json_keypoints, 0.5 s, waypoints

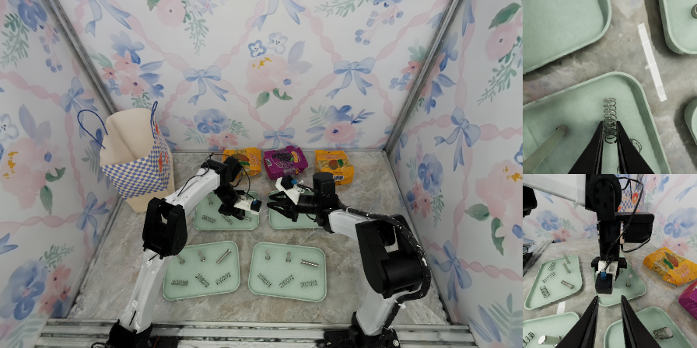R 385 -80 157, 30 92 -25, 95 -32 -3, 30. L 417 35 24, -14 -31 -94, -92 39 1, 17. Camera -103 -56 878, 64 1 -76, -3 -100 -3
{"right": {"points": [349.4, -190.3, 186.5, 361.6, -71.9, 157.3, 409.1, -87.7, 155.9]}, "left": {"points": [434.0, 72.0, 137.1, 400.3, 41.6, 24.5, 433.9, 27.4, 24.1]}}

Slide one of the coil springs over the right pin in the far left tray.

{"right": {"points": [348.6, -190.1, 186.4, 367.7, -79.0, 138.0, 402.7, -80.6, 174.8]}, "left": {"points": [421.0, 82.4, 176.9, 394.2, 47.9, 64.7, 412.9, 40.9, 64.2]}}
